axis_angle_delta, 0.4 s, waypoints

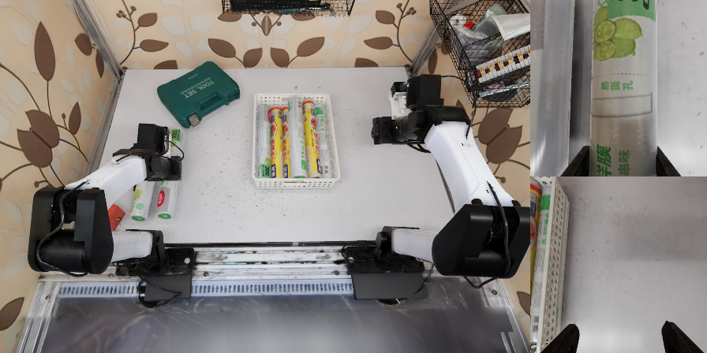R 297 -317 180, 52 0 -86, 0 -100 0, 70. L 264 292 54, 43 0 -90, 1 -100 0, 47. Camera -194 17 839, 48 -1 -88, -1 -100 0

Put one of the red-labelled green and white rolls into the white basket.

right position: 0.0 0.0 0.0; rotation: -0.07 -1.00 -0.05 0.1; gripper: 7.0
left position: 3.6 -10.4 7.9; rotation: -0.08 -0.99 -0.15 1.3; gripper: 3.6
